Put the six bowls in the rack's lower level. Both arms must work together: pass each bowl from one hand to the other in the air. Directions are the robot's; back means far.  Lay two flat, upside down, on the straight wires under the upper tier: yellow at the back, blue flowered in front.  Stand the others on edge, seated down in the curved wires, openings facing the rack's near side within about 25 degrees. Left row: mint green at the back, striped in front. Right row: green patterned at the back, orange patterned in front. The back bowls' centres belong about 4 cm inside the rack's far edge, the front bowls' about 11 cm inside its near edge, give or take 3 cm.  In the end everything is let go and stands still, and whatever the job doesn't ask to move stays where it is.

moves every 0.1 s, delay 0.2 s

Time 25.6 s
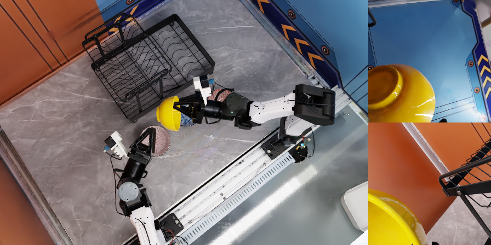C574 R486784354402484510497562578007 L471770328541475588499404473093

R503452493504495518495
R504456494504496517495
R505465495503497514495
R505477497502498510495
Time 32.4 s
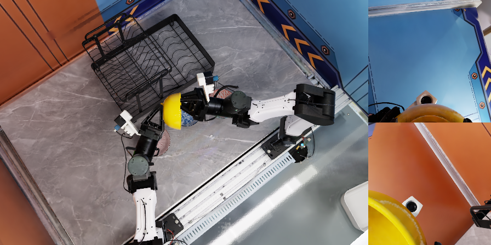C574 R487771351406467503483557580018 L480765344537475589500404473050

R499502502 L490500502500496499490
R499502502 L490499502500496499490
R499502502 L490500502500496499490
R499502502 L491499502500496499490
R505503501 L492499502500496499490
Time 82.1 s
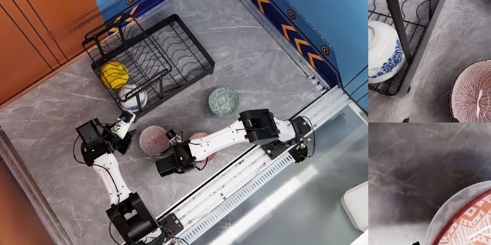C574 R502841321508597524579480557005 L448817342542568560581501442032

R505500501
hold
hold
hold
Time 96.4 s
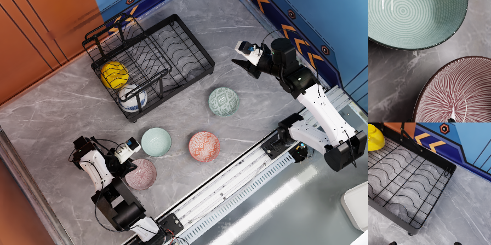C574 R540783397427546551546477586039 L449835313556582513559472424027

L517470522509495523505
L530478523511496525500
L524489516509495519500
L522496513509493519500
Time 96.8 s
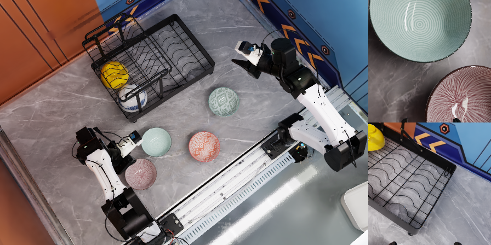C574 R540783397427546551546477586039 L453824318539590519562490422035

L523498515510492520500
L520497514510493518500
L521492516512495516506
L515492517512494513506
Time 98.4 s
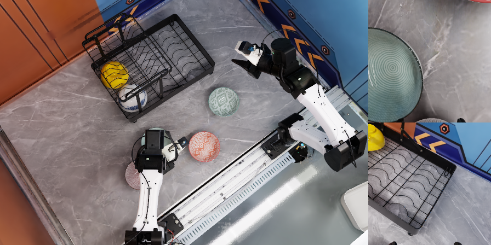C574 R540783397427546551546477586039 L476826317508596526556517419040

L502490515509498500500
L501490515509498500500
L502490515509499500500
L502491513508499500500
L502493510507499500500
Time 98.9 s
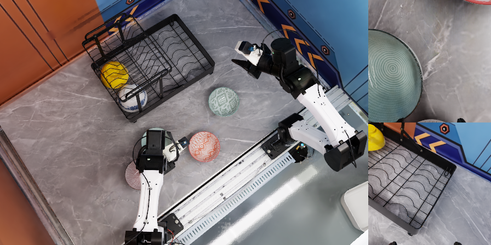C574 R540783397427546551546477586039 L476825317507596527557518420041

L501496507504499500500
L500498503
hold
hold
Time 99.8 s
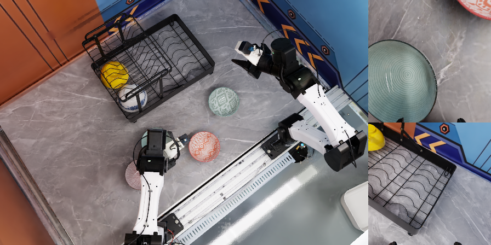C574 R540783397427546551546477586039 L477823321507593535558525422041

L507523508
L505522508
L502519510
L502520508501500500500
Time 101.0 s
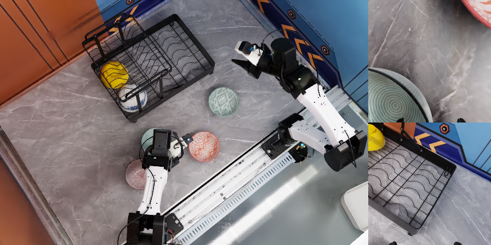C574 R540783397427546551546477586039 L480838325507593536558525422041

L498508500498500500474
L498506499498501500474
L498506499498501500485
L499505499
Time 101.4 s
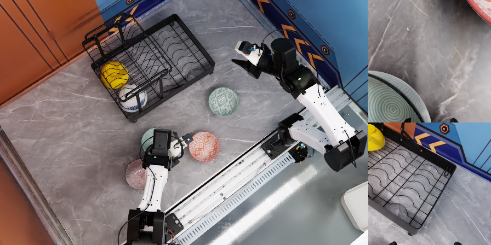C574 R540783397427546551546477586039 L480839325507593535558525422016

L500505499
L500504499
L500502499499501500486
L500501500499500500486
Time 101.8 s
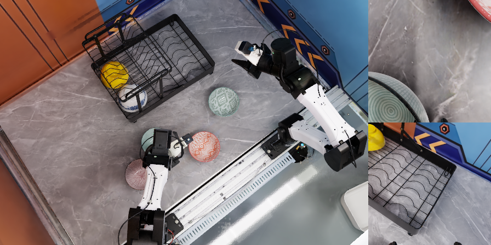C574 R540783397427546551546477586039 L480840325507594534558524422015

hold
L500501498
L500501498
L500501498
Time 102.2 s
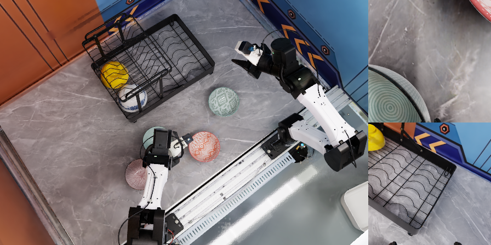C574 R540783397427546551546477586039 L480840326507594534557525422005

L500501498
L500501498
L500501498
L500501498
L500501498
L500501498
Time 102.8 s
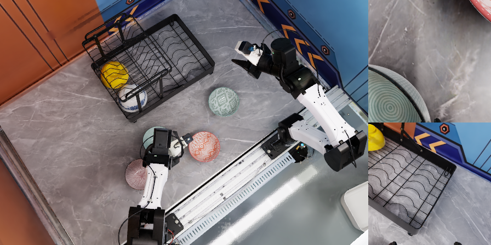C574 R540783397427546551546477586039 L480840326507594534557524422005

L500501498
L500501498
L500501498
L500501498
L500501498
L500501498
L500501498
R499505495496502497500 L499497494498500500497
R498510491492504493500 L499494490496500500497
R491511480487503489500 L497483492497500503497
R485511471484503486500 L495472496499500505497
R490511475486504488500 L495472500502500505497
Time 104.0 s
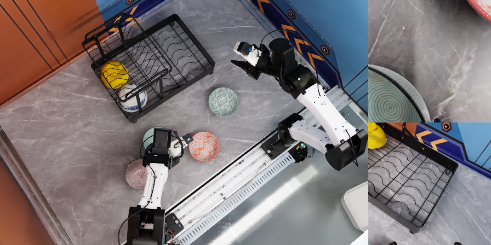C574 R539783395429549550545478587039 L480840325507595532557522421005

R492512475487504487500 L494467510508501509497
R492512474486504486500 L494464520513503512497
R488509471487503486500 L495461526516504514497
R486508468487502486500 L498461528518505515497
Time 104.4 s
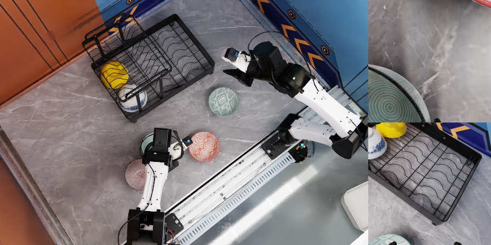C574 R532783386433562541539483590039 L478838320504597522556517419005

R488510467487502485500 L498462527518506517497
R488510468487502485500 L498464526517506517497
R488510467488502484500 L498463526518506518497
R489510466488502484500 L497462527518505518497
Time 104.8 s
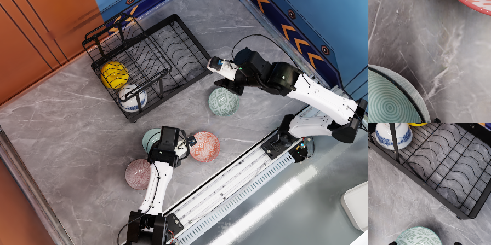C574 R523782375438573529532489594039 L479833322493596526549526417005

R489509465488502484500 L498461527518505518497
R488508465489501484500 L498460527519505518497
R487508466491501485500 L498460527519506518497
R488508468492500486500 L498462526518505518497
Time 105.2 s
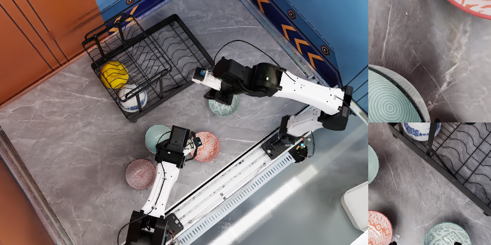C574 R514782363446582518527497596039 L480829324482593531538536415005

R491508474494500488500 L499459527519506520497
R493507480496500490500 L501456528519506522497
R499507488498501492500 L502455528519507524497
R504507493499502493500 L501455527519507525497
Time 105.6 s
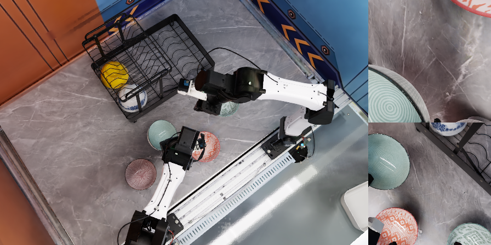C574 R506782353453588510523501597039 L481825326471588538524546414005

R509508497499502494500 L500455525520506526497
R509507499500502495500 L500454525520506526497
R508507499500502495500 L502451525521506526497
R507507499500501495500 L503449526521506525497
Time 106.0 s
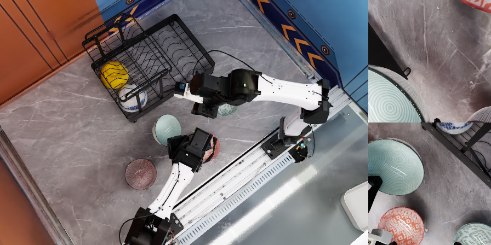C574 R505782351455589508523502597039 L483820328458577547504553416005

R506506499500501496500 L504448525522505524497
R504505500500501497500 L505450524522504521497
R502503501 L504452522521503519497
R501503501 L505455520520502515497
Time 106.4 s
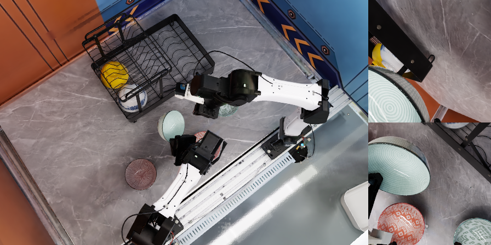C574 R506782350457590508523502597039 L485815331448564556482556419005

R500502501 L505457518519501513497
L506458516519500511497
L506459515519500510497
L506461514518500508497
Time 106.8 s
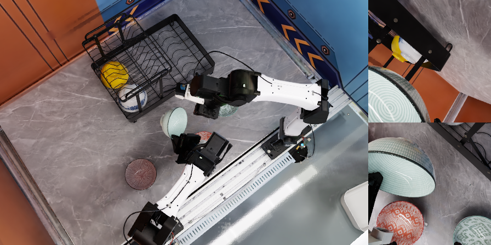C574 R507783350458591509524502597039 L486811333443554562469555423005

L507463513518500507497
L505466512517499505497
L504468511517498503497
L502469510516497501497
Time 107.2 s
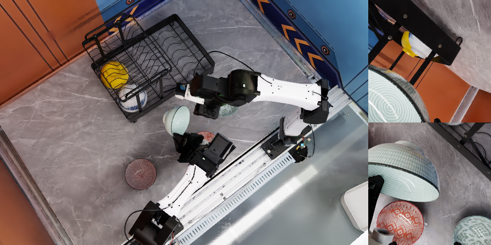C574 R507783350458591509524502597039 L488809334442549565462555426005

L501470510516497501497
L502470509516497501497
L502470509516497501497
L501472508515497500497
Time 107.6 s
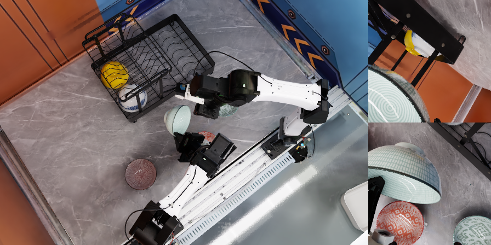C574 R507783350458591509524502597039 L488808334442547567460555427005

L500476507512497500497
L498481505509497500497
L498486502506498500497
L498492500503499500497
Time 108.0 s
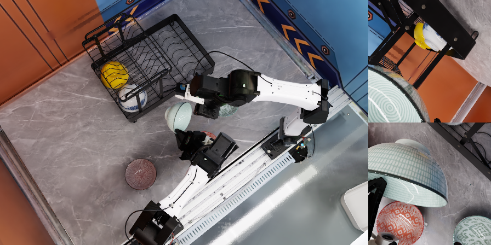C574 R507783350458591509524502597039 L489804336441541570461561431005

L498496499
hold
hold
L500502499
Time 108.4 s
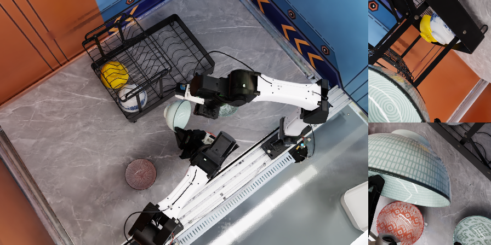C574 R507783350458591509524502597039 L489801337440537571462564434005

L500502499
L500502499
L500502499
L500502499
L500502499
L500502499
L500502499
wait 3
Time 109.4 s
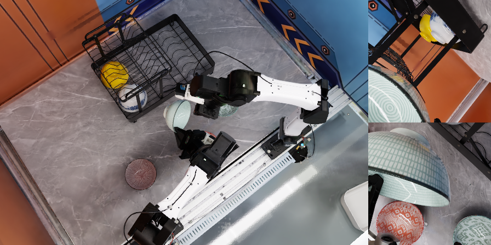C574 R507783350459591509524502597039 L489801337439537570461564433005

R495502502500498502500
R490504503501496505500
R488512509501495505500
R487516515501496505500
R490508513500497506500
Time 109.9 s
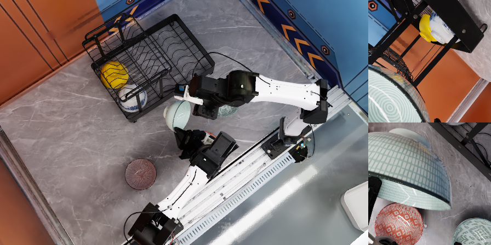C574 R506786351459591508523501597039 L489801337439537570461563433005

R489505510500497506500
R488503506500497506500
R488504506500498505500
R489505505500499503500
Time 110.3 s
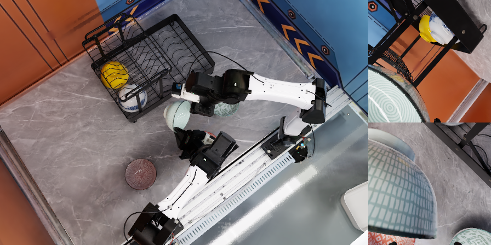C574 R503792355458590508521502598039 L489801337440538570461563433005

R489504503
R489505502
R491506502
R492505501
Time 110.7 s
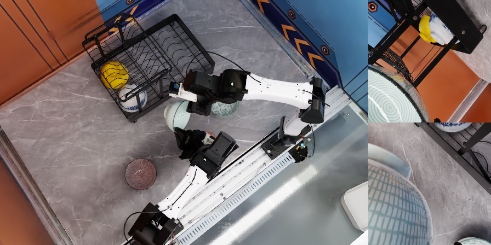C574 R500795356456589508521502598039 L489801337440538570461563433005

R493505501500499500500
R493505501
R495503501500499500475
R497500501500499501475
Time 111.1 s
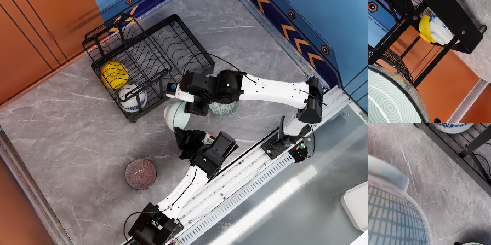C574 R499797357456590507521502598039 L489801337440538570461563433005

R498498500500499501486
R498498500
R499498500
R499498500
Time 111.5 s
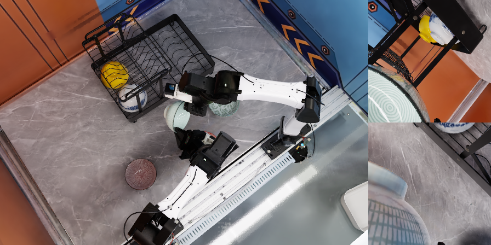C574 R498798357457590507521502598015 L489801337440538570461563433005

R499498500500499501485
R499498500500499501485
R500498501501499501490
R500498501501500500490
R500498502501500500490
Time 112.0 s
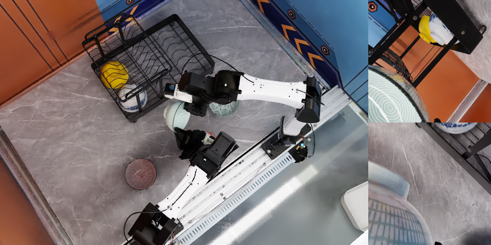C574 R498798356456590506520503598011 L489801337440538570462564433005

R500498501
R500499501
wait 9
L500500501500500500523
L500500500500500500523
L500501500500500500517
R498497499 L500502500
R497497498498502502491 L500504500
R497497498498502502491 L500504500
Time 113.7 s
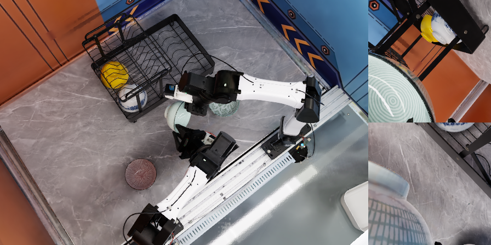C574 R498798357458590508518500598011 L489800337440537571462565434026

R497497498498502502491 L500504500
R497497498498501502491 L500504500
R498497499 L500503493498499501500
R498497499 L500503486497497502500
R493497508502502507491 L507500480497498500500
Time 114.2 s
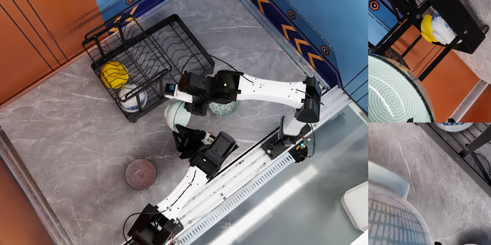C574 R498798357458590508520501598011 L489800337440537571462565434026

R489496517505503511491 L514496477497498498500
R495503530508505514491 L512498478496499493506
R504509538510507514491 L505502479495498490506
R508506534510506513491 L498507483494498490500
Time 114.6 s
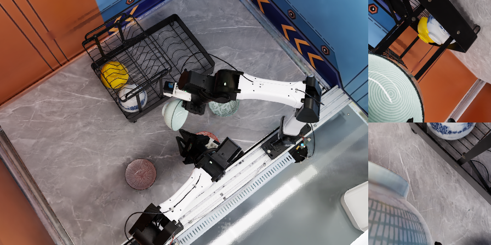C574 R496799359453588509522502598011 L493800332441539571462564433027

R508502535511505514491 L492509482492498486500
R508501536511504515491 L486510480492497482500
R508501531510503513491 L485511481492498484500
R508501534511503512491 L482517479490498484505
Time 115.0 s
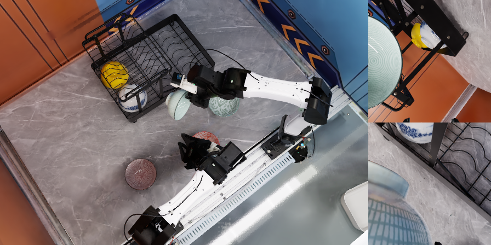C574 R500804370447583518530499595011 L493800327444547569468564430031

R506499535512502513491 L483521479488498484505
R506499533511501513491 L485521480488498485500
R507498538511503513491 L486520480488499484500
R503496539511503514491 L486520478488500483500
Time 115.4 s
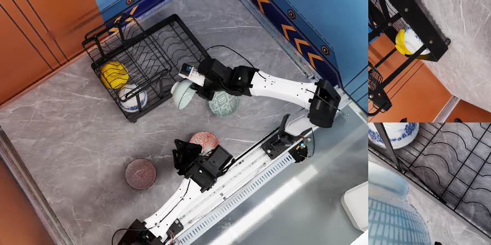C574 R504808381443577526537496593011 L488802322451558565480565426036

R501494536511502513491 L486520478488500484500
R498493538511503513491 L487520478488501483505
R493493540511504514491 L488521477487501481505
R492496533510503512491 L491521479488502484500
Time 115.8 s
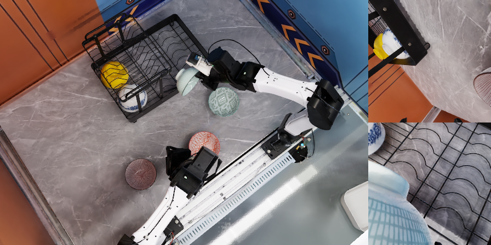C574 R508810393439571535544493590011 L482805317458569559492562422037

R488503534510503511491 L493519478489503482500
R486507536511504510491 L494521476488503481500
R486504530510503510491 L495519479489503483500
R487511529509504509491 L497518477489504482500
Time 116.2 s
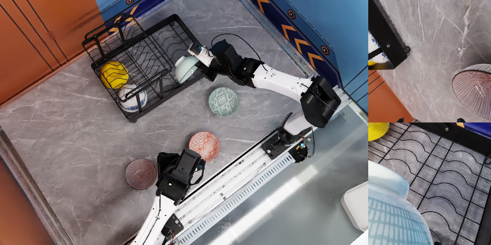C574 R506811404435562544550492586011 L476808312468579553503557418040

R488515528509505508491 L497520475489505479500
R490512522508504507491 L499518478490504483500
R496514516506504504491 L500518475490505481500
R499512511505503503491 L502519474489506479500
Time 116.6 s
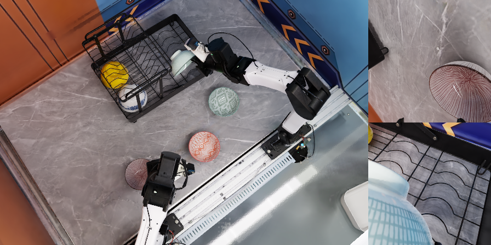C574 R502818413434557549554491584011 L469812305480587546517549414040

R499505509505503503491 L497523469489503477500
R501503507504502503491 L499522469490504478500
R502501504504502502491 L508518475492507480500
R502499504504502502491 L510514480494506481500
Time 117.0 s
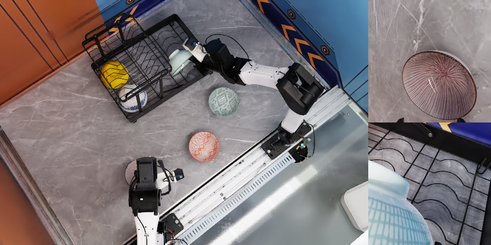C574 R501821415434556550555490583011 L464816298491592539526540412040

R503500503504502502491 L510512484496505483500
R503501502503502502491 L509511486496503484500
R502500502503501501491 L510510488497503486500
R501498502 L511509490497502487500
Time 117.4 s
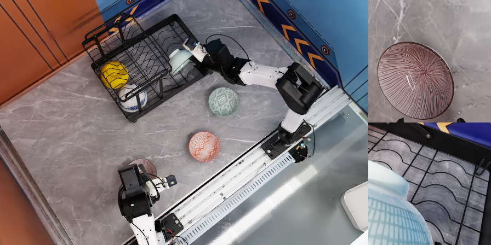C574 R501821415434555551556490583011 L461819293501594535532533411040

R499496502 L512507492498503488500
R500498501 L510507493498501489500
L509507493498500489500
L507507493498498489500
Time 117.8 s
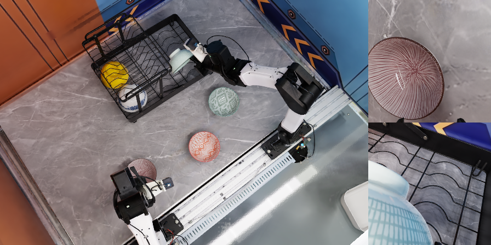C574 R501821416434553553557489582011 L460821290505594534535530411040

L508506494499499490500
L511505496499500490500
L513504497500502491500
L513504498500502491500
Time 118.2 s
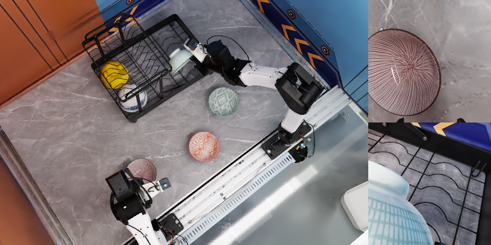C574 R502821416434553553556488582011 L459822289506594533539528412040

L513504498500502492500
L512503498499501492500
L511502498500501493500
L508501499500501494500
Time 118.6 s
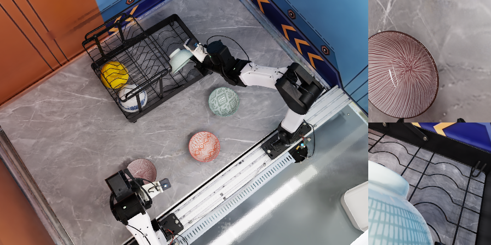C574 R502821416434553553556488582011 L460823288509594533539527412040

L505501500500500496500
L503500500
hold
hold
